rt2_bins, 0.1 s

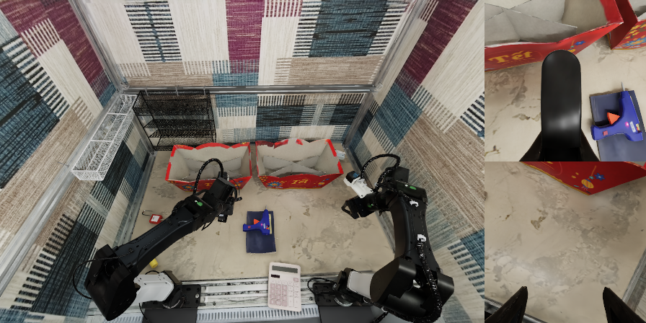R 264 -365 194, 39 18 -90, 43 -90 1, 77. L 297 118 175, 60 -17 -78, -19 -98 7, 26. Camera -106 46 903, 64 0 -77, -1 -100 -1

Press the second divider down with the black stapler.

0 128 128 128 128 128 128 44 124 131 118 130 131 128 196
